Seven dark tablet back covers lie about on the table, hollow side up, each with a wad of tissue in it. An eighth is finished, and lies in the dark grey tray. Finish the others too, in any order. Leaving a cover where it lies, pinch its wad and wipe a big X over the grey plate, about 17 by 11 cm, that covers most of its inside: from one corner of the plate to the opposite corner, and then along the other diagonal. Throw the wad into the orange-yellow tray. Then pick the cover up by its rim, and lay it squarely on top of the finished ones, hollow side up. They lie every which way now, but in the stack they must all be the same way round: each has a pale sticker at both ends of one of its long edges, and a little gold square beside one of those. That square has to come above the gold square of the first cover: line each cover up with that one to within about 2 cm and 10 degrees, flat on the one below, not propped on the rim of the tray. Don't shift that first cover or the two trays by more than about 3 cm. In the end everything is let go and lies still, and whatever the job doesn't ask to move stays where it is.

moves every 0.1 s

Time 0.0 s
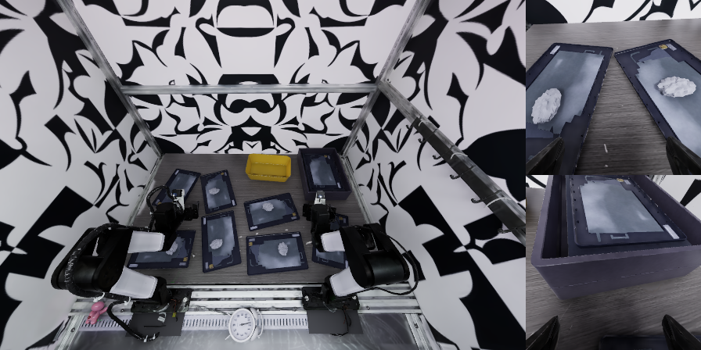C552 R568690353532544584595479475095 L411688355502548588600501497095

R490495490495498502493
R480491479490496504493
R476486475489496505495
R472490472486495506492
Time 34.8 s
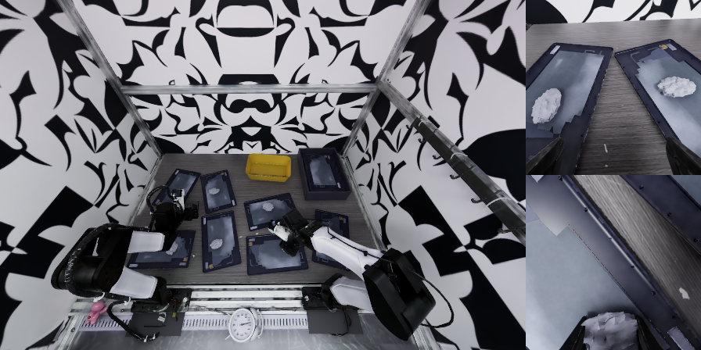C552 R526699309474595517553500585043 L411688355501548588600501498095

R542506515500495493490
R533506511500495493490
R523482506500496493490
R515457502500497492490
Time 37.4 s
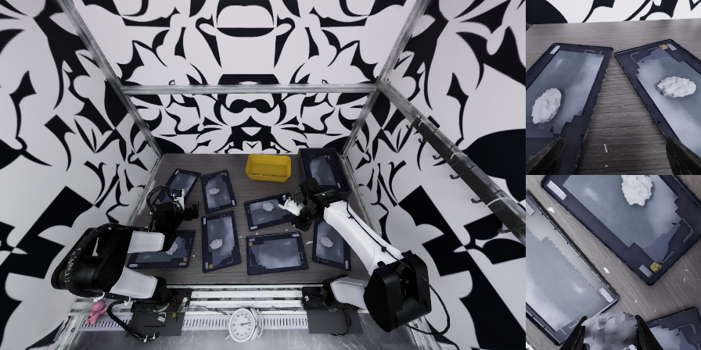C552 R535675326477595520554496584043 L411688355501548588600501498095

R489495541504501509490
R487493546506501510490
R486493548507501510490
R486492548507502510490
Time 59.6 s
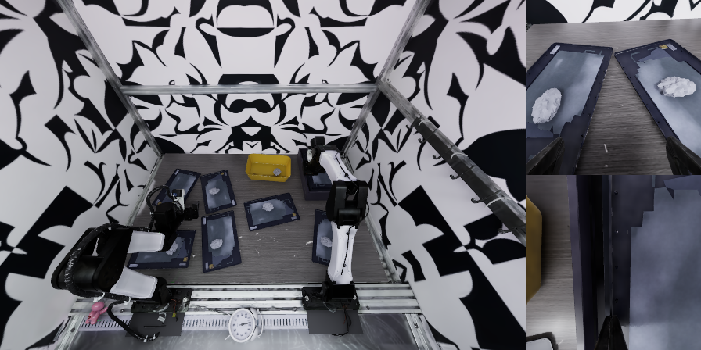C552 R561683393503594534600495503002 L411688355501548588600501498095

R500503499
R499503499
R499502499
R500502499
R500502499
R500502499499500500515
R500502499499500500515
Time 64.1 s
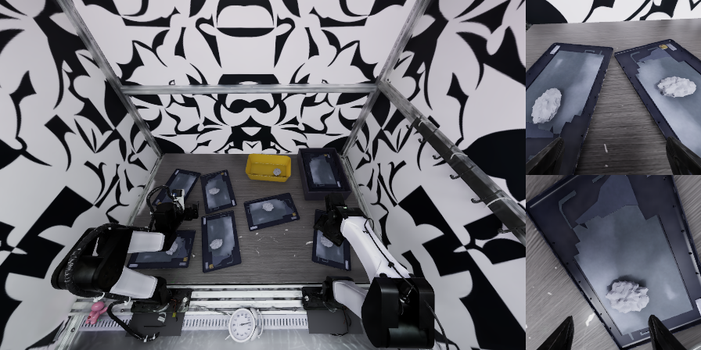C552 R566686314513598513577498436069 L411688355501548588600501498095

R506506486497505498500
R505506486497504498500
R505504489497504498500
R505503492497503498500
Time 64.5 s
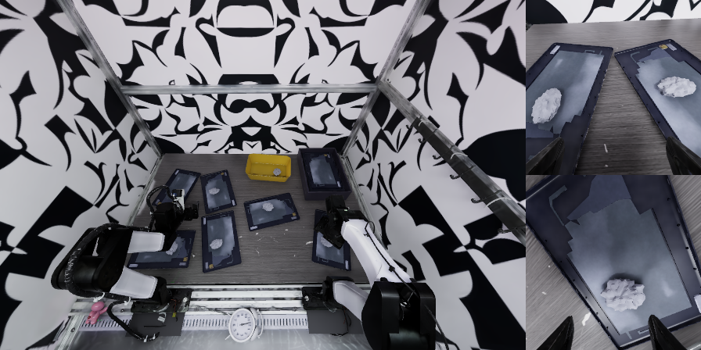C552 R567687312513598513575498434069 L411688355501548588600501498095

R505503493497503498500
R504503493497502498500
R504503493497502498500
R504503493497502498500
R503502494498502498500
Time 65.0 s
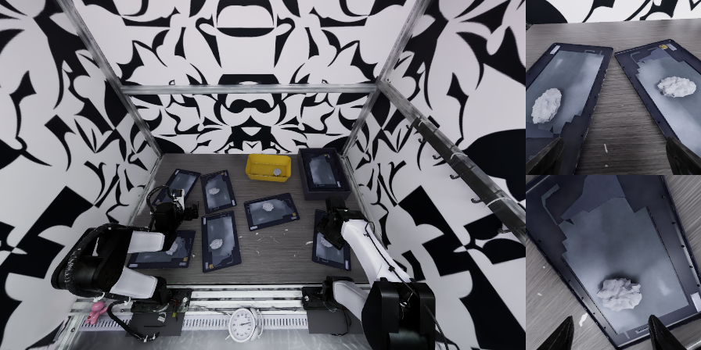C552 R567687311514598511574497433069 L411688355501548588600501498095

R502501496
R501501498
hold
hold
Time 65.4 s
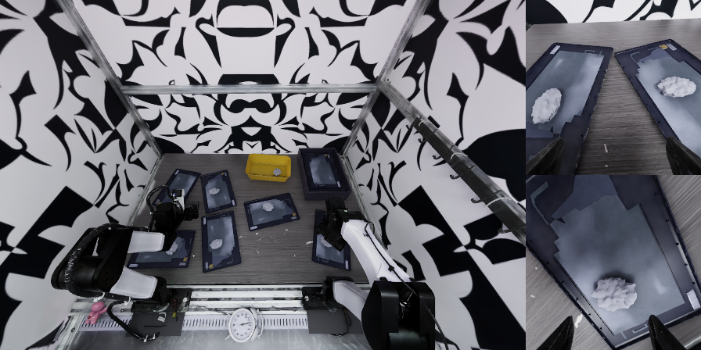C552 R568688310516598510573495432069 L411688355501548588600501498095

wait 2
R501509501
R502517500500501501500
R503521501
R503519505
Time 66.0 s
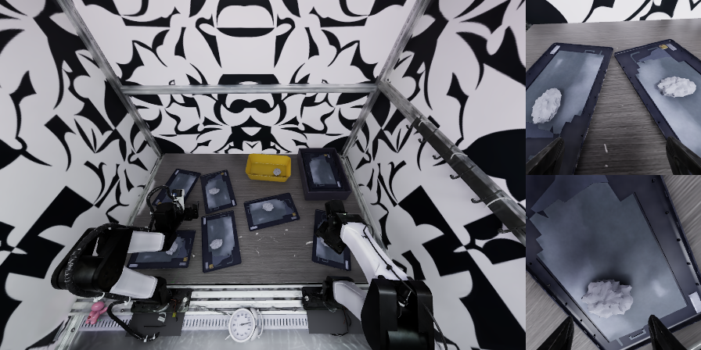C552 R569692308516598508572494431069 L411688355501548588600501498095

R502515508502501501500
R501513509
R501511508
R501511507
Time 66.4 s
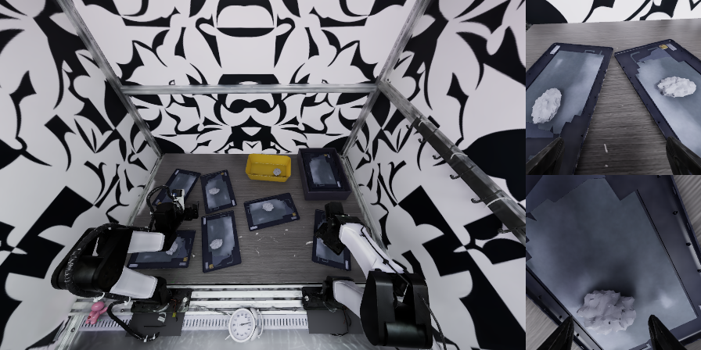C552 R569695309516598508572494430069 L411688355501548588600501498095

R501511506502501501500
R501511506
R501509505
R500506505
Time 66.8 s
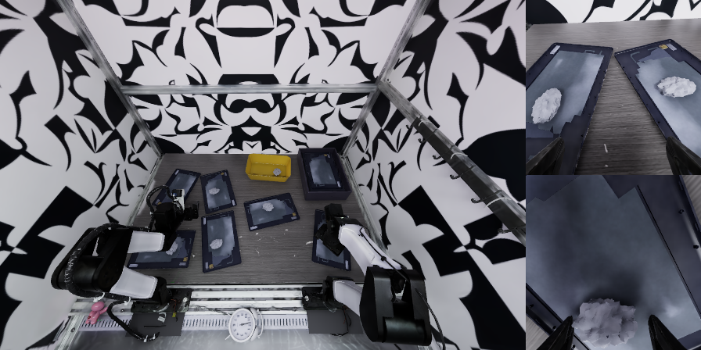C552 R570698309516598509571494430069 L411688355501548588600501498095

R500503505
R500502505
R499502504
R499502504
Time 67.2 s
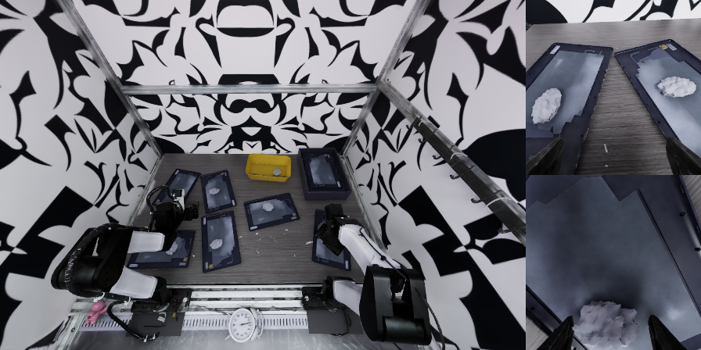C552 R570699309516598509571495429069 L411688355501548588600501498095

R499502503
R499501503
R499500502
hold
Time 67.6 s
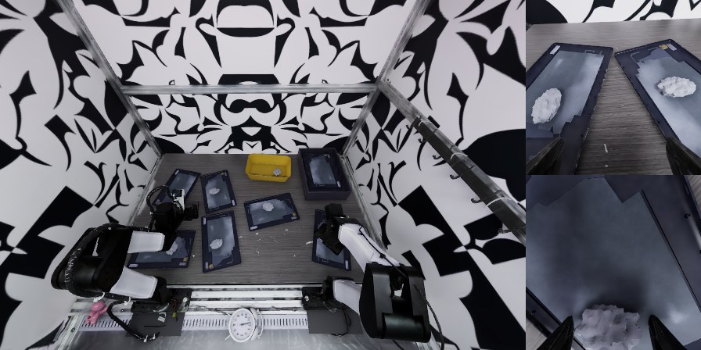C552 R570699310516598510571496429069 L411688355501548588600501498095

hold
hold
hold
R500499500500500500491
R500498500500500499491
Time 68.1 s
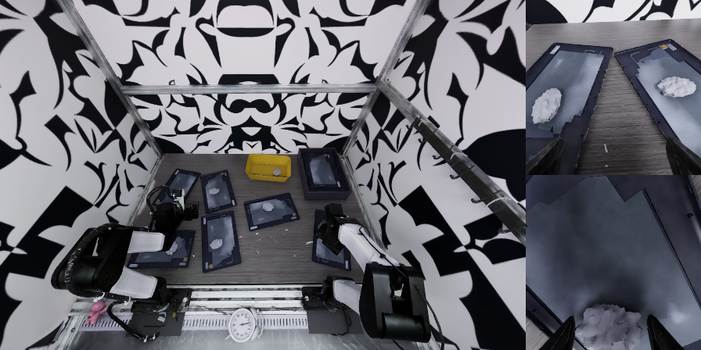C552 R570699310515598510571496430064 L411688355501548588600501498095

R500498500500500499460
R500498500500500500460
R500498500500500500460
R500498500500500499460
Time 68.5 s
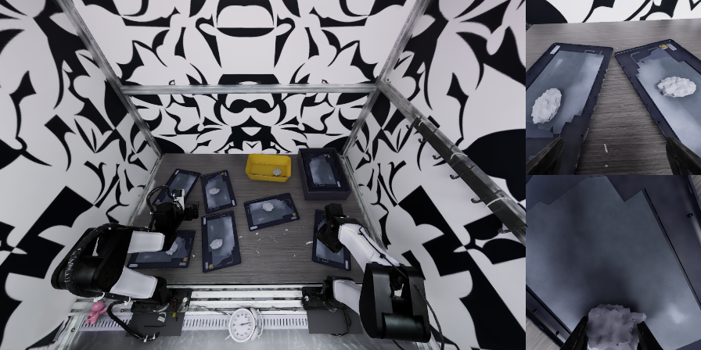C552 R570699310515598510571496430042 L411688355501548588600501498095

R500498500500500499460
R501498500500500500460
R503484519
R503469538
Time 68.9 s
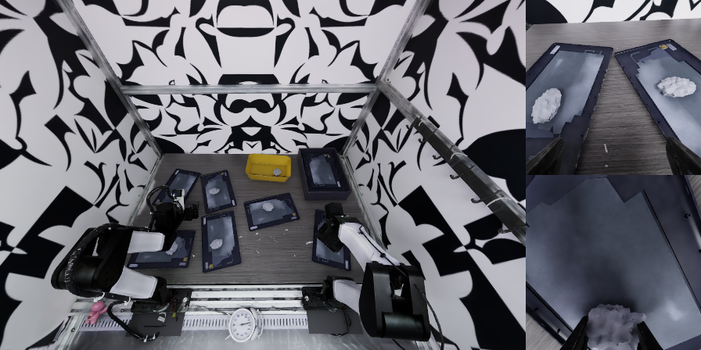C552 R570697312515598509571495430042 L411688355501548588600501498095

R504473551501499499490
R504488548
R503504528497498500490
R503511527496498500490
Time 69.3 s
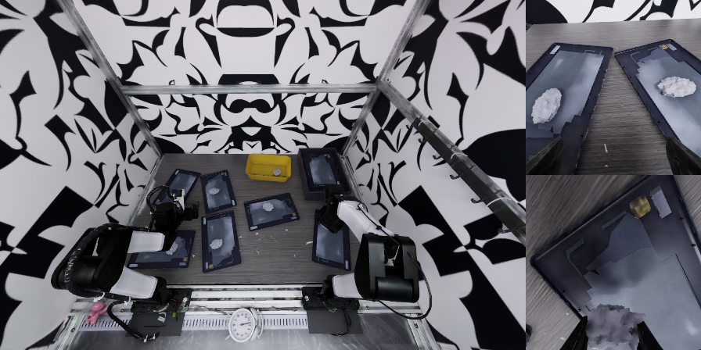C552 R571692327515598509571496430042 L411688355501548588600501498095

R503510535
R503509538
R502509526
R501509513502498499490
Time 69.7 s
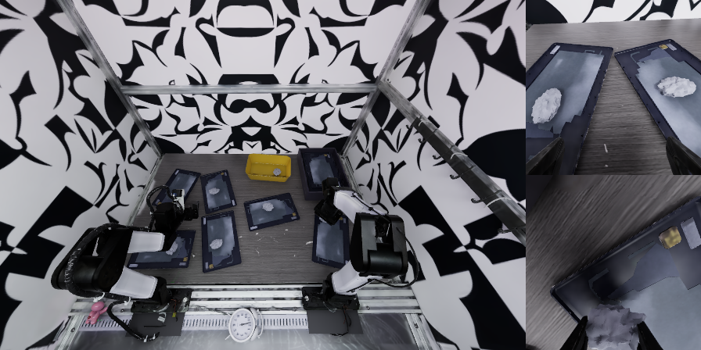C552 R571695336515599508572495430042 L411688355501548588600501498095

R500509506502497499490
R500511504501497499490
R500514502
R500516499
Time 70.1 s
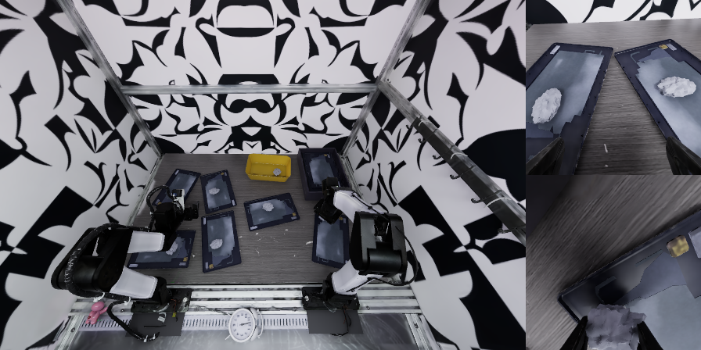C552 R571696338515598510573496431042 L411688355501548588600501498095

R499517493
R497516488
R501514474
R506508465
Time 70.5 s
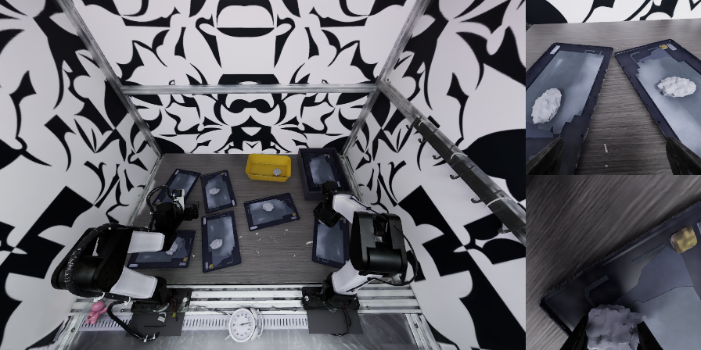C552 R571699335515598510573496431042 L411688355501548588600501498095

R506505468
R507506460497499500490
R509506458
R510506453497499500490
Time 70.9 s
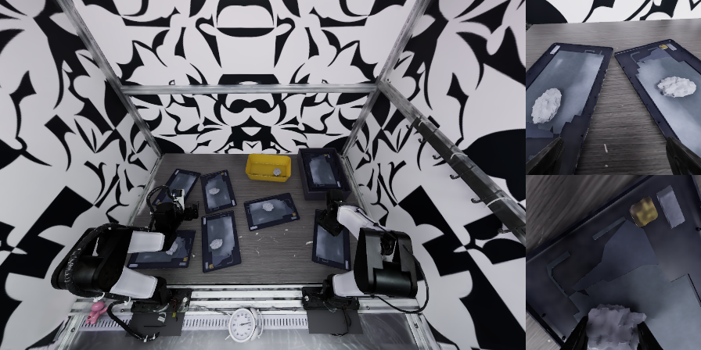C552 R574699325516598513573497431042 L411688355501548588600501498095

R510506449496499501490
R509506450496498501490
R507506453497498501490
R506506451497497501490
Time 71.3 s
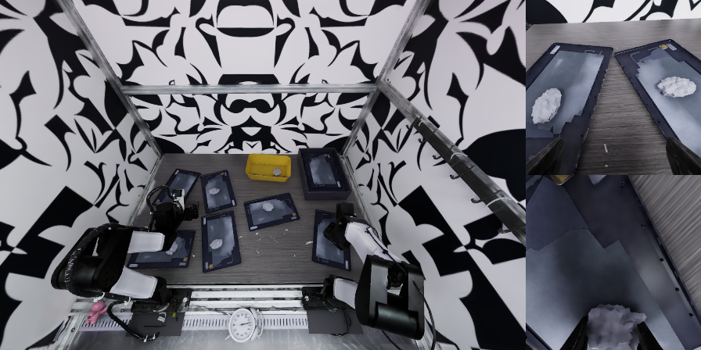C552 R578699311517598512571496430042 L411688355501548588600501498095

R506506451497497502490
R506506454497497502490
R505506455496496502490
R503506455497495502490
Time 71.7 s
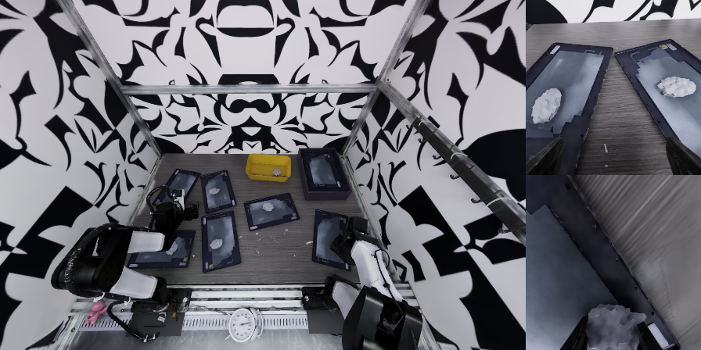C552 R583699298518598512570496429042 L411688355501548588600501498095

R499495467497494503490
R495484480497494503490
R495482506497493503490
R500482526498495503490
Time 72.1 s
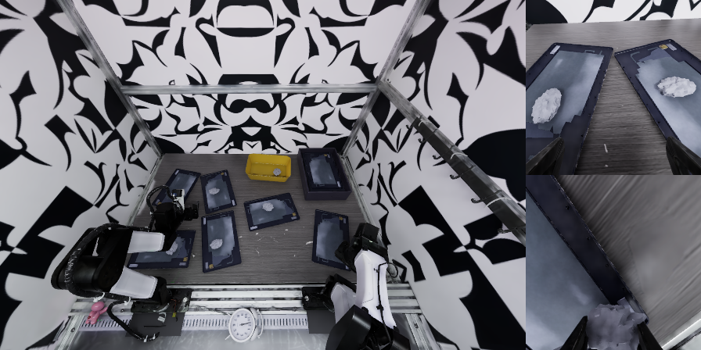C552 R584694293517598511572495431042 L411688355501548588600501498095

R504487538499497502490
R506494542
R509497546
R511498548504502499490
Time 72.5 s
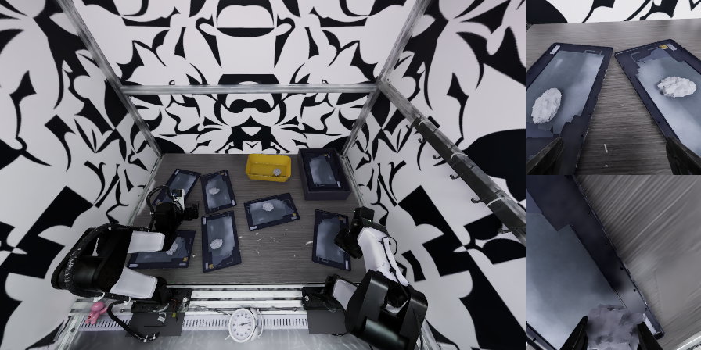C552 R584693302513599507574494433042 L411688355501548588600501498095

R513499551504502498490
R513499551504502498490
R512499550504501498490
R512502549504501498490
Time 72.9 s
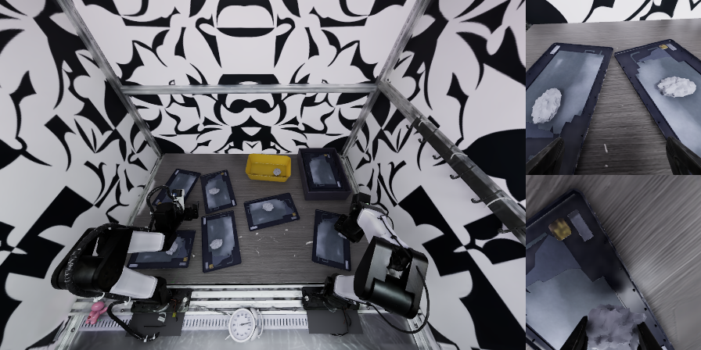C552 R588693319514599507574495433042 L411688355501548588600501498095

R511505549504501498490
R510507548503501499490
R507508534503501499490
R504508520503501499490
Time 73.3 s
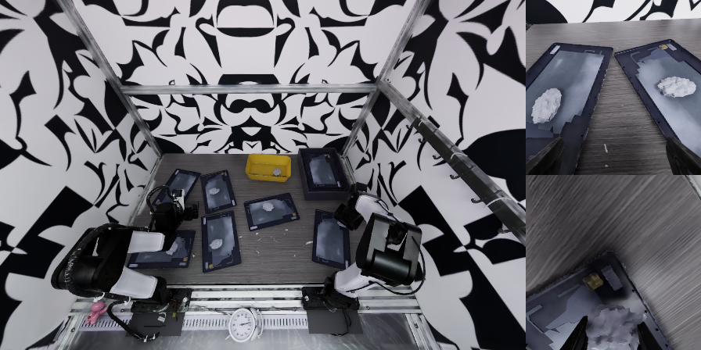C552 R591695330514599508574495432042 L411688355501548588600501498095

R501508508
R500510505
R499513503
R498515502
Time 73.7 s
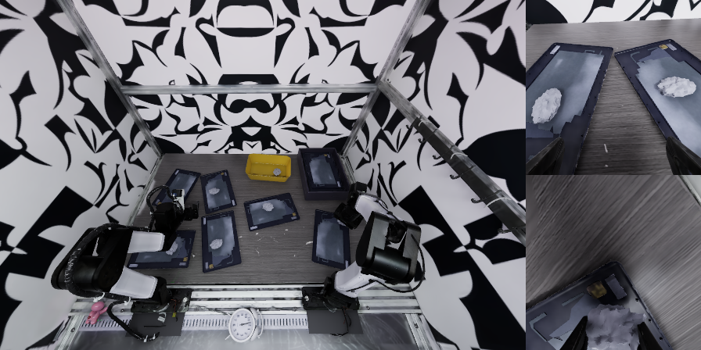C552 R592696332515598510573496432042 L411688355501548588600501498095

R497517495
R497517489
R487514479
R478508472
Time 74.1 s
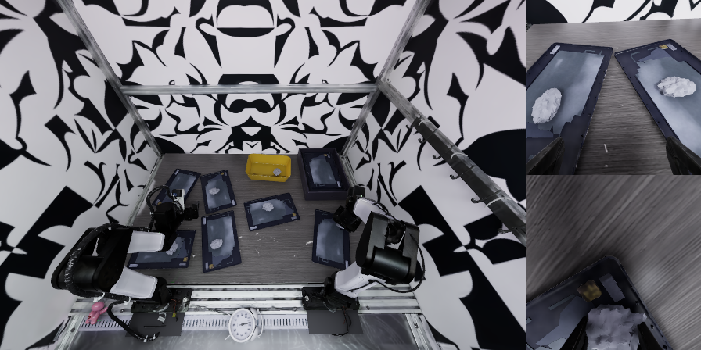C552 R591699330515598511573496432042 L411688355501548588600501498095

R480505475
R473506469
R472505468
R469506464
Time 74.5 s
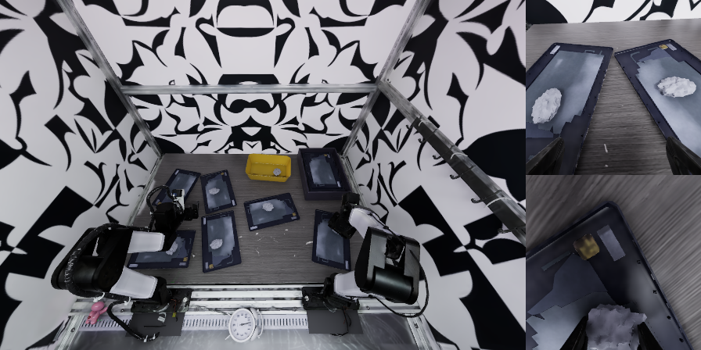C552 R584699322516598513574496433042 L411688355501548588600501498095

R467506461497501502490
R468506460497502501490
R470506461497502501490
R470506459497502501490
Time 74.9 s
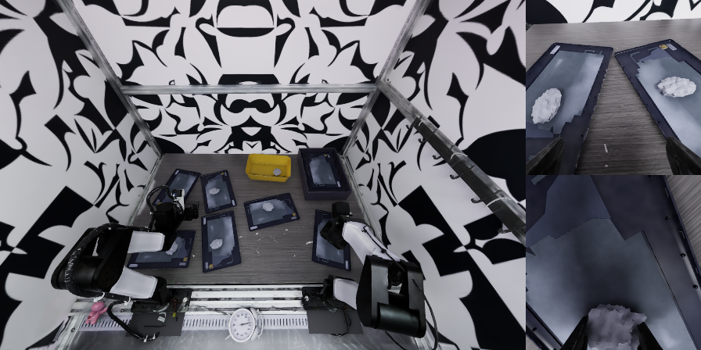C552 R574699312515598513575497434042 L411688355501548588600501498095

R471506459497503501490
R473505461497503500490
R474505461496504500490
R476505462496505500490
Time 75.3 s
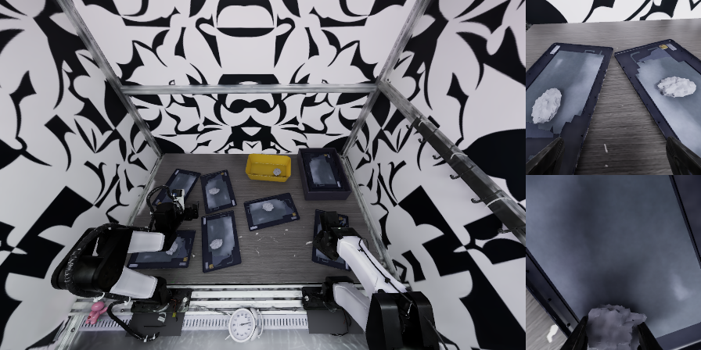C552 R564699303514598514577498436042 L411688355501548588600501498095

R484506469496506499490
R494482478496506499490
R502458486497506498490
R503460492498504498490
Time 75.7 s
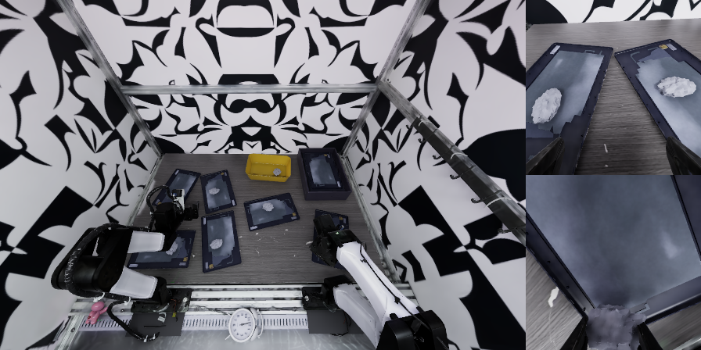C552 R560695297514598511575497433042 L411688355501548588600501498095

R503474494499502498490
R504498487495501498490
R503504488494501498490
R502503493496501498490
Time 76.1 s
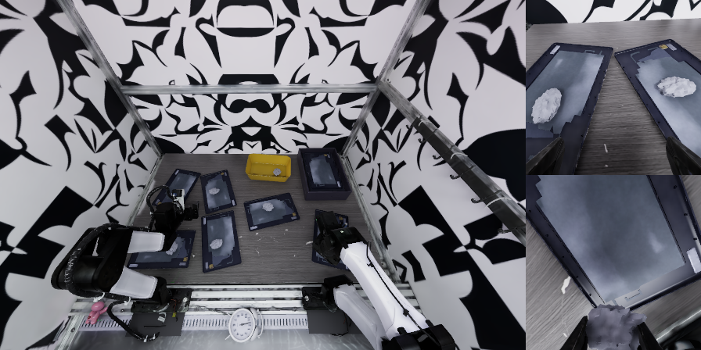C552 R560688297515598512573498432042 L411688355501548588600501498095

R502503496
R501502497
R501502499
hold
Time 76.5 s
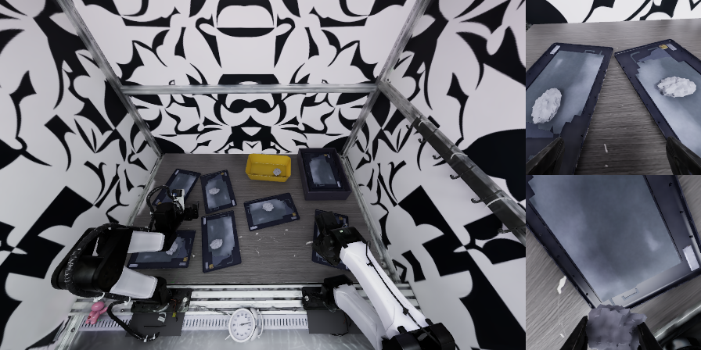C552 R561688296516598511573496432042 L411688355501548588600501498095

hold
hold
R499479502501499500490
R498457504
R492455519503496499490
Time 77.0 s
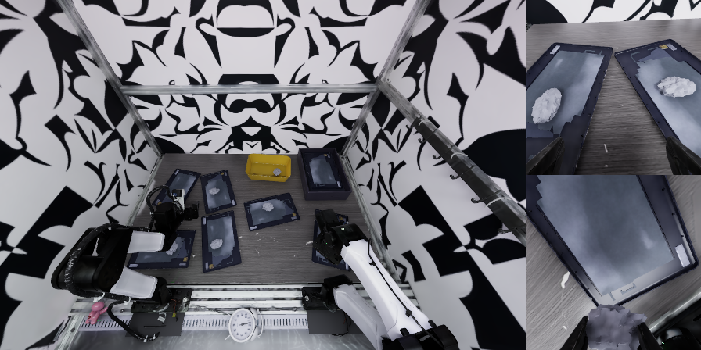C552 R560682298516598512573496432042 L411688355501548588600501498095

R487466531504494497490
R485485533502493496490
R485493537503494495490
R484490545508494496490
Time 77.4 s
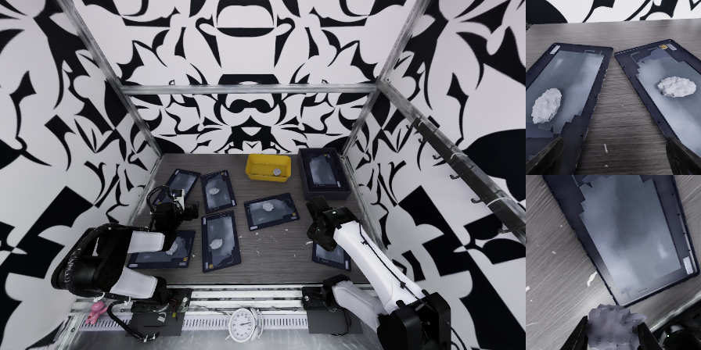C552 R556678306520597511579491439042 L411688355501548588600501498095

R482487552512494497490
R487489540511496499490
R486490541510495499490
R485490542510494498490
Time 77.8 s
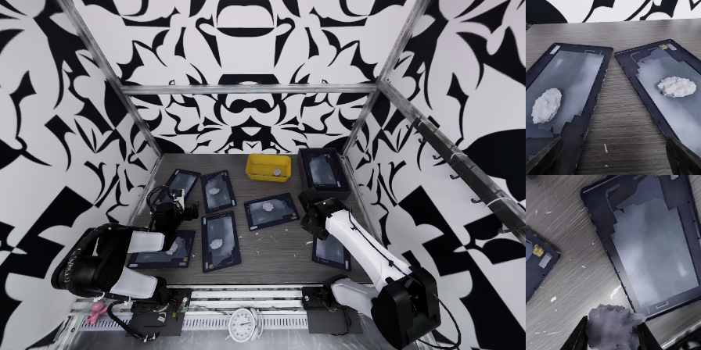C552 R552677316522596517581492442042 L411688355501548588600501498095

R480489551511492498490
R479489555512491498490
R479488555512490498490
R479487556512490497490
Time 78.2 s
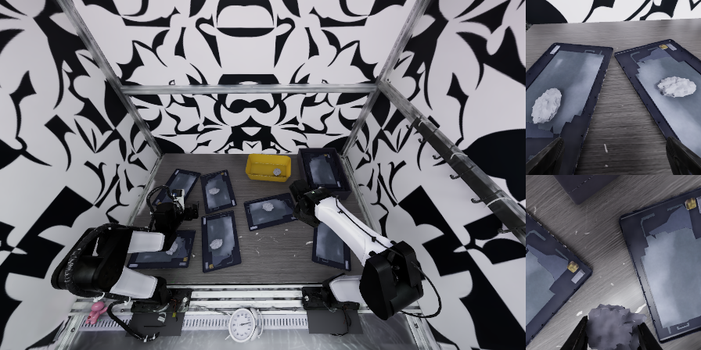C552 R546676330523594524585492448042 L411688355501548588600501498095

R485488542510492498490
R485488541510493498490
R484488543510492498490
R480487551511491498490
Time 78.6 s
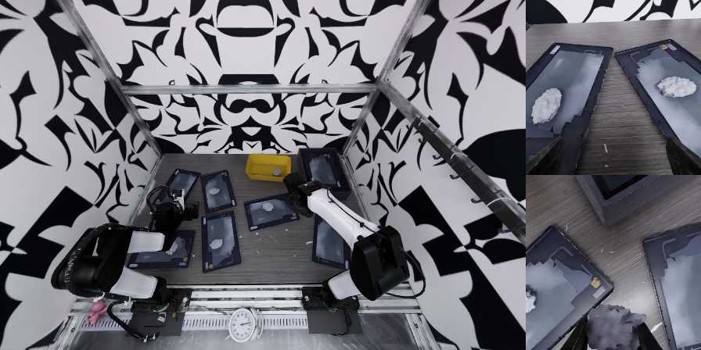C552 R542676340524592531588492454042 L411688355501548588600501498095

R484489542510493499490
R484488541510492499490
R483487544511492499490
R478487552512490499490
